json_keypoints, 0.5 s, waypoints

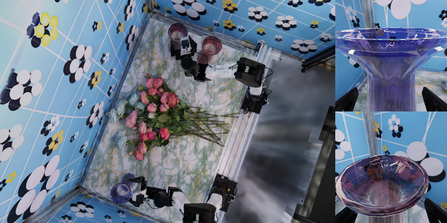R 500 -396 172, 58 -81 -10, -81 -59 1, 92. L 475 428 140, 98 21 0, 21 -98 0, 92. Camera 405 40 1210, 2 -6 -100, -93 -36 0
{"right": {"points": [430.5, -298.7, 184.0, 545.6, -362.9, 171.2, 454.9, -428.3, 172.3]}, "left": {"points": [357.3, 402.4, 139.9, 486.4, 373.0, 140.0, 462.8, 482.4, 140.1]}}

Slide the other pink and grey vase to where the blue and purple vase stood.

{"right": {"points": [443.5, -311.6, 187.2, 561.9, -369.9, 175.1, 474.1, -440.1, 176.7]}, "left": {"points": [312.0, 393.4, 138.4, 440.8, 362.4, 137.3, 418.2, 472.6, 136.5]}}
